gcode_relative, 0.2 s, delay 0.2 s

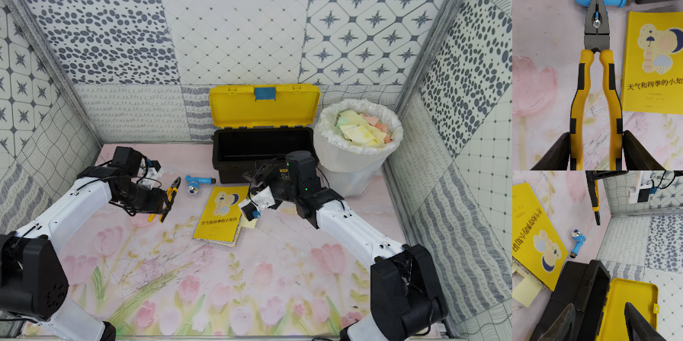R 385 -51 220, 50 75 -43, 31 31 90, 48. L 362 218 131, 27 -27 -92, -19 -95 23, 48. Camera -111 -64 884, 63 0 -78, 0 -100 0

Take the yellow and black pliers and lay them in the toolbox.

T1 G91 G1 X0.0 Y0.0 Z0.0 A0.0 B0.0 C0.0 S47.7
T2 G91 G1 X-2.9 Y-27.3 Z9.8 A-1.8 B0.3 C-5.2 S30.0
